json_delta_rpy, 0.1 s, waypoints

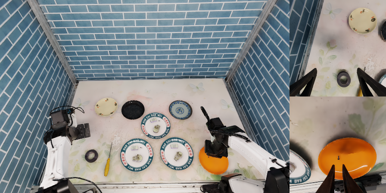R 166 -285 46, -2 0 -100, -32 -95 0, 16. L 318 388 144, 49 7 -87, 13 -99 -1, 93. Camera -78 74 899, 61 -5 -79, -10 -99 -1

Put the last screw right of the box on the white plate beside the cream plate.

{"right": {"position": {"x": 2.0, "y": -0.2, "z": -2.0}, "rotation": {"roll": -0.1, "pitch": -0.6, "yaw": -1.3}}, "left": {"position": {"x": 0.1, "y": 0.3, "z": 0.2}, "rotation": {"roll": 0.1, "pitch": -0.1, "yaw": 0.5}}}
